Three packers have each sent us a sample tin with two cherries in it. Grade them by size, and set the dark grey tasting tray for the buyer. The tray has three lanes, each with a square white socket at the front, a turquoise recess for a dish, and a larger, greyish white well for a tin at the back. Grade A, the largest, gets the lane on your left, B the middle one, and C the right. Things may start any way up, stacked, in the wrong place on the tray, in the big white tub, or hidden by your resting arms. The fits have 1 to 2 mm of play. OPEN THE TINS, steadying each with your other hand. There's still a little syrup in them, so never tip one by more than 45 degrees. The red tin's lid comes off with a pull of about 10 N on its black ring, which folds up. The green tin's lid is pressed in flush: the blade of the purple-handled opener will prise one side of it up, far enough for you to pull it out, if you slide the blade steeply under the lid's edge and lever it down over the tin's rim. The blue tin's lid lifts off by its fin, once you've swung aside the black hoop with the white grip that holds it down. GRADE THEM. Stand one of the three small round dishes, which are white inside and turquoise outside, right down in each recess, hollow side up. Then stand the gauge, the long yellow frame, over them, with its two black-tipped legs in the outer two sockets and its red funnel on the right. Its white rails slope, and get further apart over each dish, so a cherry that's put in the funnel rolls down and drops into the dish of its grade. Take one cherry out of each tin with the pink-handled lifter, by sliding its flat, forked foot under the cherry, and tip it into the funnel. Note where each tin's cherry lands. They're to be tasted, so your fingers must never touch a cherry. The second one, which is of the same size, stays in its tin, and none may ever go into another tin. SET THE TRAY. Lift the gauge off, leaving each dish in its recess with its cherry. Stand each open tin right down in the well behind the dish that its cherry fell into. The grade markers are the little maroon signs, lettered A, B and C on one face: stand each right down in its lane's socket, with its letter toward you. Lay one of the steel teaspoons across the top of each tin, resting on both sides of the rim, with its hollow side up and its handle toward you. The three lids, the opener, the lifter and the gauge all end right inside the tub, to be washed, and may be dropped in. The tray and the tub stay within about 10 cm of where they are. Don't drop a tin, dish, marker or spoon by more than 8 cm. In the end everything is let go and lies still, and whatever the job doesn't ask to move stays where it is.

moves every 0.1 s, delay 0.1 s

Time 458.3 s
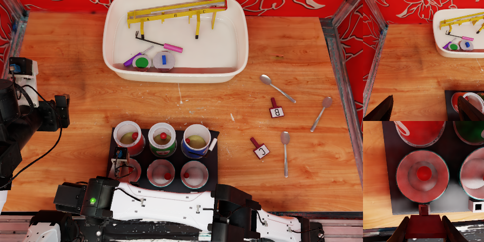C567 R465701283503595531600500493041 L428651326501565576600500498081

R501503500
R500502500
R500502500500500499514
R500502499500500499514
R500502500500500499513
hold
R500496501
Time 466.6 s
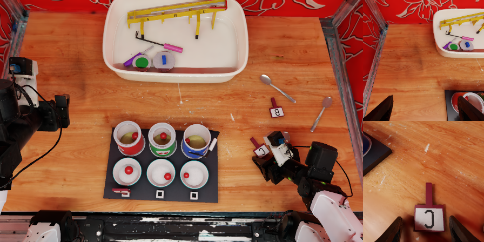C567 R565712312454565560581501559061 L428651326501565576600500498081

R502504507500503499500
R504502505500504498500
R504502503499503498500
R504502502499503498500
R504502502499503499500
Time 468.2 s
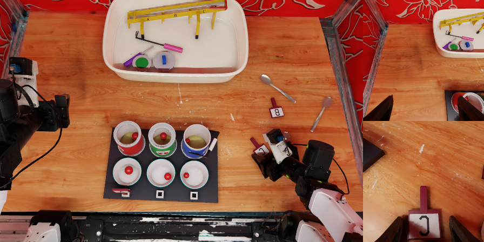C567 R565713314457565563583500556061 L428651326501565576600500498081

R499502498499499500460
R500502498499499500460
R500502498498499500460
R500502498498500500460
R500502498498500500460
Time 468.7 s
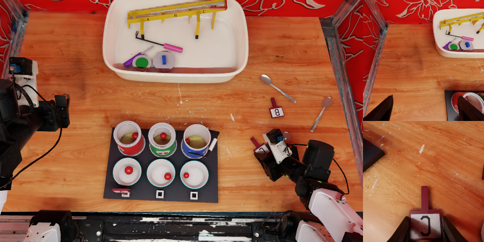C567 R565713314457565563582500557041 L428651326501565576600500498081

R500502498498500500460
R499488497
R498474497
R491459492500498498490
R484449490503496497490
R482455488505492492490
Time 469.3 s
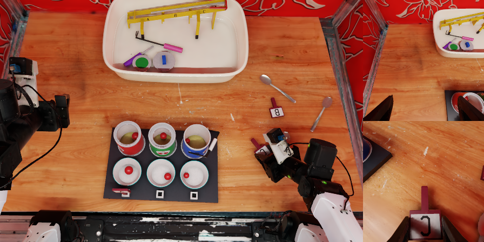C567 R564707311457567560581500558041 L428651326501565576600500498081

R485467487504490488490
R488475488504488484490
R489475490506486481490
R489471493510485480490
R489468495513485480490
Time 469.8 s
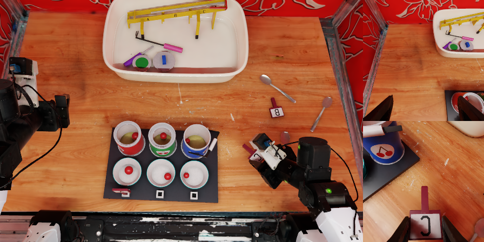C567 R556698304457574552567487573041 L428651326501565576600500498081

R489468496514485480490
R488468496514485481490
R488469497514486482490
R487469497514486482490
R486469498515486483490
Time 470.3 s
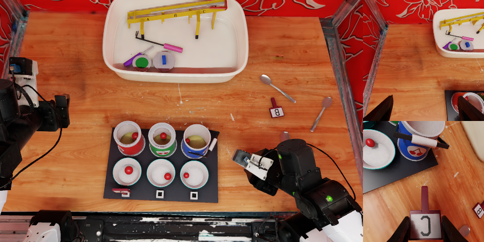C567 R549691298464580548539467586041 L428651326501565576600500498081

R485470498514487483490
R485472499514487484490
R484472499514487484490
R483473499514487485490
R481473498514487486490
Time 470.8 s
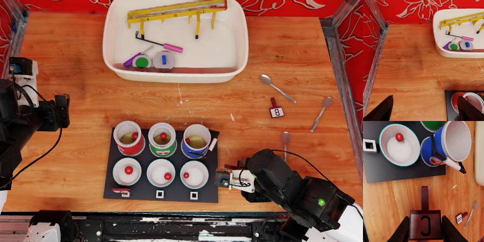C567 R542686292473585546505454589041 L428651326501565576600500498081

R480474498514487487490
R480475497513487487490
R479476497513487487490
R478477496512486488490
R478479496512485488490
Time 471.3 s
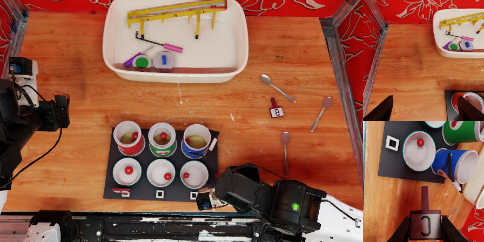C567 R535684287484587547474450583041 L428651326501565576600500498081

R478481495511485488490
R478483495511484487490
R477484495511484487490
R477487495510483487490
R477488495510483487490
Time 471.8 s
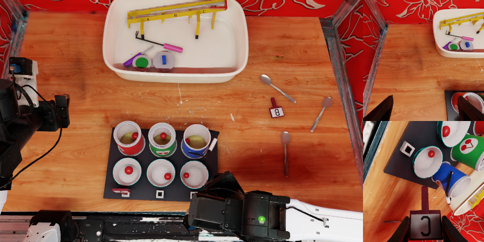C567 R527682282494585552441455567041 L428651326501565576600500498081

R478491496510483487490
R479494496510482486490
R480497497509482486490
R480499498509481486490
R481501499509481486490
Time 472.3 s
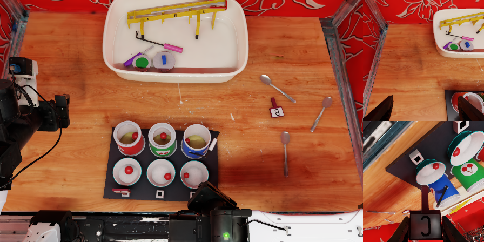C567 R521684279501582557420466549041 L428651326501565576600500498081

R482502500509481486490
R483503500509481487490
R483502501508482489490
R484499502506486494490
R486499503506488495490
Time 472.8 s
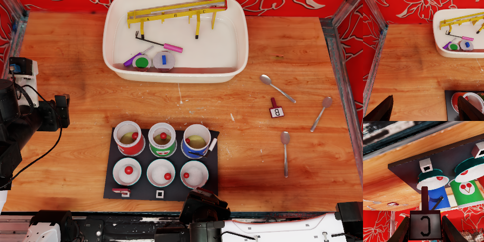C567 R517690277507577563404487526041 L428651326501565576600500498081

R488500503506489495490
R489501502506489495490
R491503502506489494490
R492503502505489494490
R493504502505489493490
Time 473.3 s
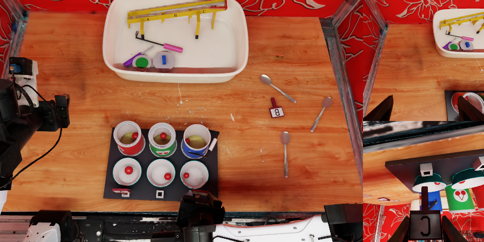C567 R516692277506574567401497513041 L428651326501565576600500498081

R493501502505492496490
R493498502504495499490
R494496503503497501490
R494495503503498502490
R495495503503498503490
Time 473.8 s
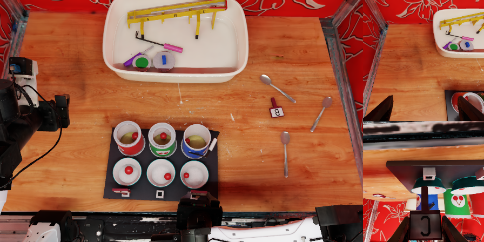C567 R515694277507573568400503507041 L428651326501565576600500498081

R495495503503498503490
R496496502502498502490
R497496501
R498497500
R499497500
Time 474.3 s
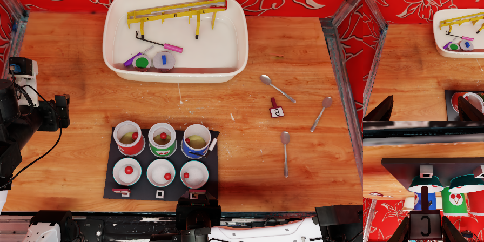C567 R514693278505571570400502505041 L428651326501565576600500498081

R499498500
R500498499
R500498499
hold
hold
hold
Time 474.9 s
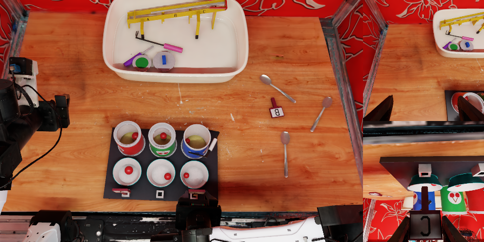C567 R514693278504571570400501504041 L428651326501565576600500498081

hold
R500505500
R500509501499501500490
R500514501498501500490
R500517502497500500490
R499515501
R499511500
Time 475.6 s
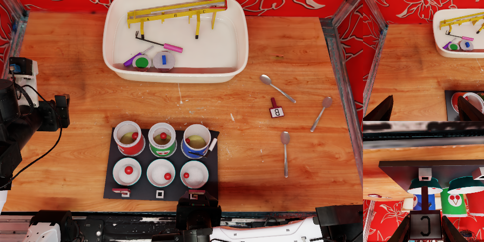C567 R514694278503571570400501504041 L428651326501565576600500498081

R498507500
R499507500
R501507500
R501507500
R501506500
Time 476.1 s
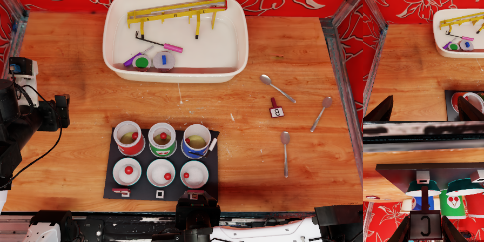C567 R513696278502572569400500503041 L428651326502565576600500498081

R501506500
R501506500
R501506500
R500505500
R500505500
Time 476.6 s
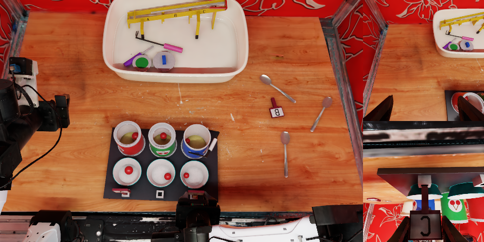C567 R514697278503573568400500504041 L428651326502565576600500498081

R500507500
R500509500
R499510500
R499511499
R499507499
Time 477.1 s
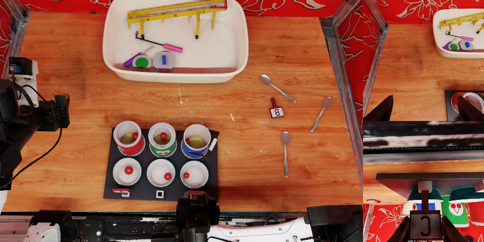C567 R514700278503573568400501504041 L428651326502565576600500498081

R499504499
R499502499
hold
hold
hold
hold
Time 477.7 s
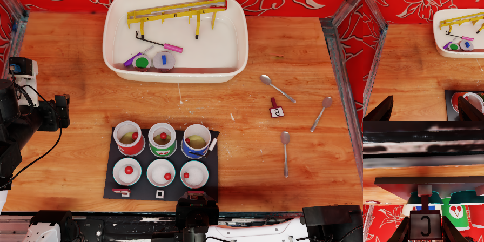C567 R514701278503573568400501504041 L428651326502565576600500498081

hold
R500501500500501500514
R500501500500501500514
R500501500500501500513
hold
R500497501
R500497501
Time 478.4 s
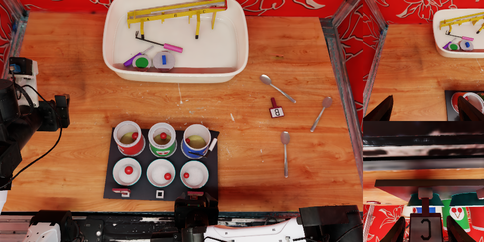C567 R514702278504573568400502504053 L428651326502565576600500498081

R500487491500501502500
R500477480500502503500
R500470476500507508500
R501468477499512513500
R507469483498517516500
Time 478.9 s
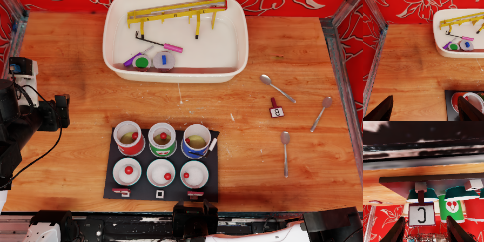C567 R512698274502573568400498505053 L428651326502565576600500498081

R510469486498520517500
R510468490498521519500
R511469493498521520500
R514472500498521520500
R516475505498521521500
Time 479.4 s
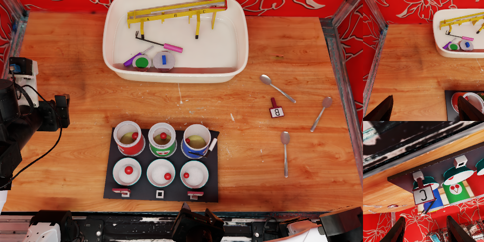C567 R513689268501574567406477527053 L428651326502565576600500498081

R518479510498521521500
R519483515498521521500
R523490520498521520500
R524494523498520520500
R523497524498520521500
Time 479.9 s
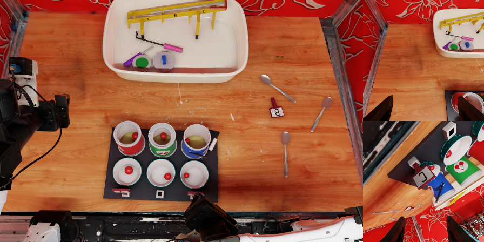C567 R520683273499576565427455551053 L428651326502565576600500498081

R519498524498519523500
R518500525499519524500
R517501525499518524500
R517503526499518524500
R515503527499518525500
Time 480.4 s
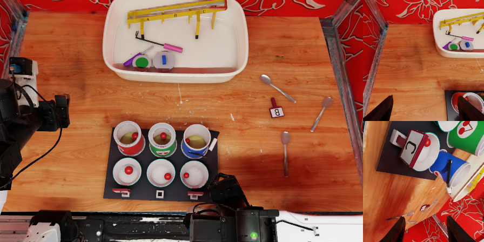C567 R532683283499576565456442568053 L428651326502565576600500498081

R514504527499517525500
R514504528500516525500
R513504528500515524500
R512504529501514524500
R511504529501513524500
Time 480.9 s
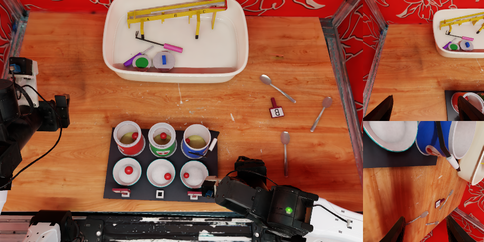C567 R543687293498577564489436576053 L428651326502565576600500498081

R511504530502512525500
R510503531503512525500
R508502533504511525500
R507501534504510524500
R508500535505510525500
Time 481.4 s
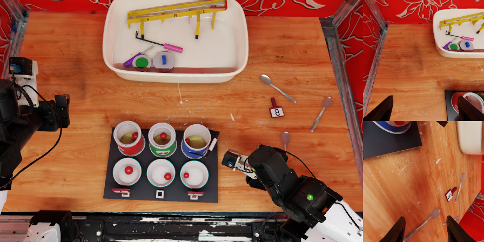C567 R555693304497577564527439575053 L428651326502565576600500498081

R508499536506510525500
R508499537507510524500
R508499538508509524500
R510499538508510524500
R512497539509511524500
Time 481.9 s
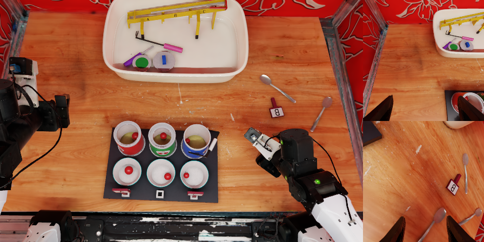C567 R567699315494577563562453563053 L428651326502565576600500498081

R512495539510512523500
R512494540511513523500
R513495539510513523500
R507491531510509517500
R506489530511508516500
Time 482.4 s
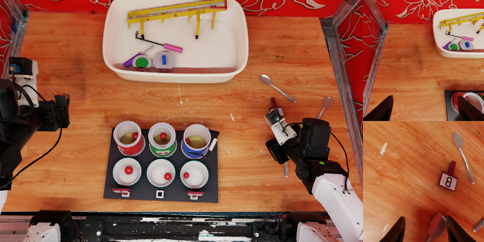C567 R576706325490576564584472547053 L428651326502565576600500498081

R507486530511509515500
R508489528510509514500
R509488527509509512500
R506484527511507511500
R506483526510507510500
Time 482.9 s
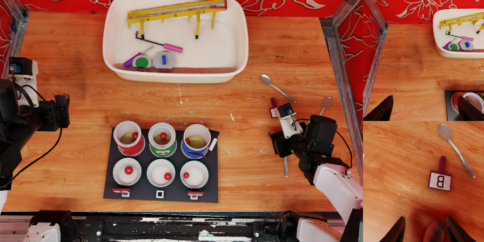C567 R580709329487574566593486534053 L428651326502565576600500498081

R506482525510506509500
R504481523510504506500
R504481523510505507500
R504483523510506508500
R506484523509508509500
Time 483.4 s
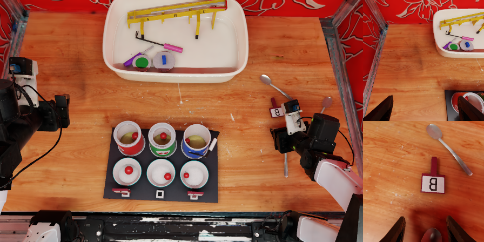C567 R582710332486573567597495525053 L428651326502565576600500498081

R505483522509507508500
R503481521510504505500
R502480519510502503500
R502481517509500501500
R501482516509500501500
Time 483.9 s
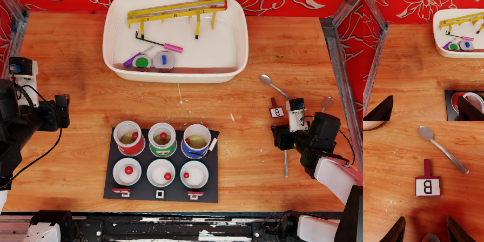C567 R583711334487571569598501518053 L428651326502565576600500498081

R501482516509499500500
R501485514508499500500
R501489509505499500500
R501495505
R500499501
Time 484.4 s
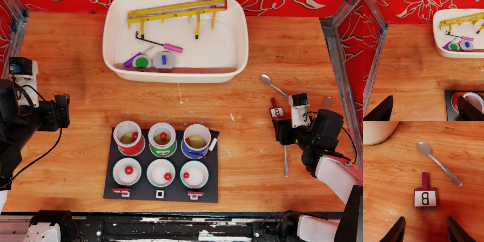C567 R583706338486566573598501518053 L428651326502565576600500498081

hold
hold
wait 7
R499507506499500500508
R498511512499500500508
R498512517500500500505
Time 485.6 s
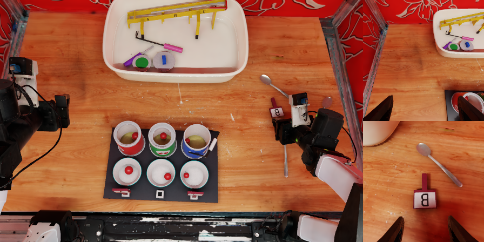C567 R583706338486566574598501518057 L428651326502565576600500498081

R499504517503501499500
R499498518505501498500
R500497516505501498500
R500499515504501499500
R500500514503501499500
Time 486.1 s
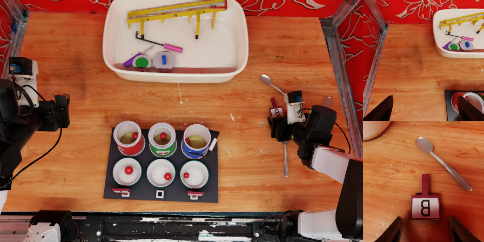C567 R583712342485568572598502519061 L428651326502565576600500498081

R500498511503501499500
R499499510
R499502509
R499503509
R500503506
